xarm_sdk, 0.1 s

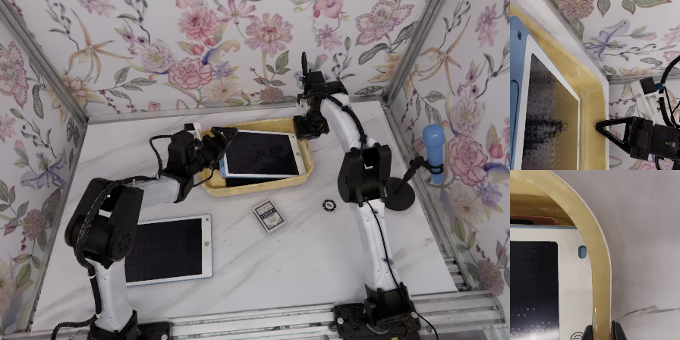R 538 -209 68, 21 14 -97, 10 -99 -12, 8. L 496 29 133, 68 -69 -25, 2 -31 95, 89. Camera -84 -14 847, 55 -3 -84, -8 -100 -2
right.set_servo_cartesian([538.3, -208.6, 68.2, -173.0, -12.5, 4.3])
right.set_gripper_position(74)
left.set_servo_cartesian([496.4, 29.1, 133.1, 104.5, -11.5, 41.7])
left.set_gripper_position(805)

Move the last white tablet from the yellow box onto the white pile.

right.set_servo_cartesian([534.6, -210.5, 56.0, -173.4, -11.0, 4.9])
right.set_gripper_position(0)
left.set_servo_cartesian([496.5, 29.3, 130.5, 104.8, -11.7, 42.1])
left.set_gripper_position(447)
